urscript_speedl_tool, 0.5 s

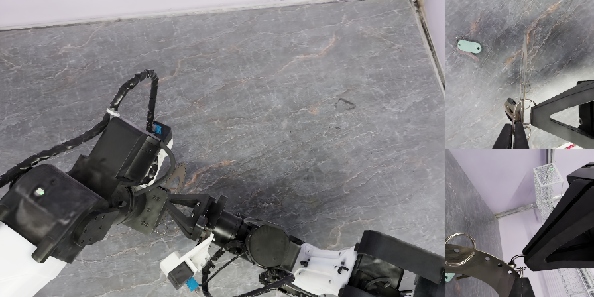R -94 583 108, -90 -9 43, 20 -96 22, 2. L -124 560 111, 11 97 23, 91 -1 -42, 2. Camera 741, 0 94 33, 100 0 0

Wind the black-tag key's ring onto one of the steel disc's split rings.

speedl(in_tool([-0.005, -0.001, -0.001, 0.00, 0.00, -0.12]), a=5) # right
rq_move(255) # right
speedl(in_tool([0.006, 0.000, 0.003, 0.00, -0.37, -0.01]), a=5) # left
rq_move(255) # left
